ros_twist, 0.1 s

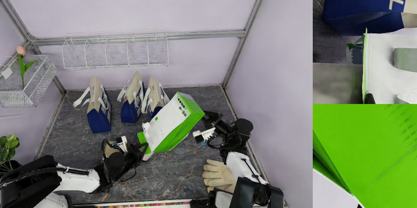R 335 -272 246, 78 63 1, -16 18 97, 0. L 247 -19 127, 72 -66 -21, 10 -20 97, 2. Camera -88 -67 824, 64 -1 -77, -4 -100 -2

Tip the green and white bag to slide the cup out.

right_twist: {linear: {x: 0.040, y: -0.105, z: -0.079}, angular: {x: 0.17, y: 0.19, z: -0.13}}
right_gripper: {position: 0.000}
left_twist: {linear: {x: 0.033, y: -0.084, z: -0.013}, angular: {x: 0.03, y: 0.00, z: 0.02}}
left_gripper: {position: 0.000}
